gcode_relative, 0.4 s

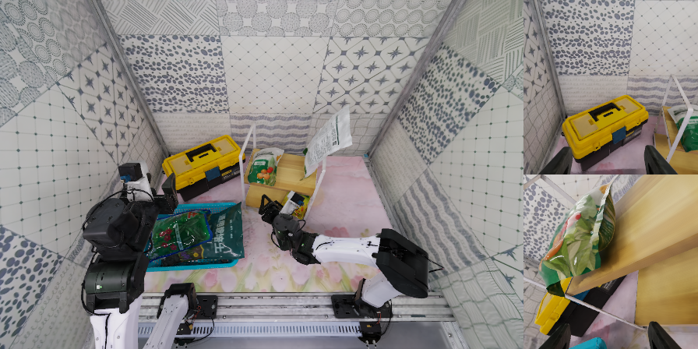R 313 16 201, 95 26 -17, 5 -67 -74, 60. L 224 312 450, 100 0 -8, 0 -100 1, 60. Camera -114 62 878, 63 -2 -77, -1 -100 2

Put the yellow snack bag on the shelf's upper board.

T1 G91 G1 X-4.0 Y-15.2 Z-24.2 A-15.0 B-1.8 C1.0 S60.4
T2 G91 G1 X0.0 Y0.0 Z0.0 A0.0 B0.0 C0.0 S60.2
